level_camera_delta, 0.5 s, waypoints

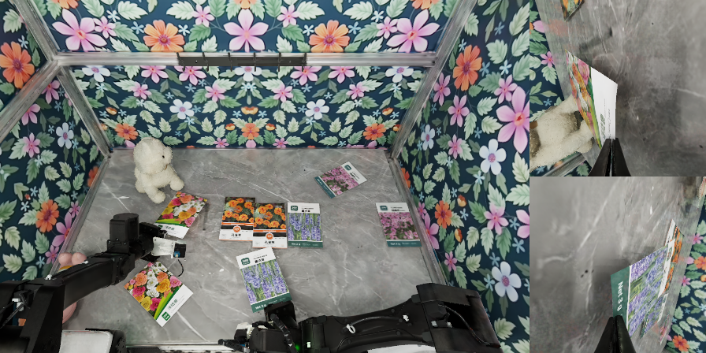R 19 821 233, -30 69 66, -17 -72 67, 3. L -308 825 452, 23 67 71, -19 74 -64, 3. Camera 885, 0 77 63, 100 0 0

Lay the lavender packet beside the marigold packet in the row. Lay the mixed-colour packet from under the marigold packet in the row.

R498496502502502502497 L500488509507500500497
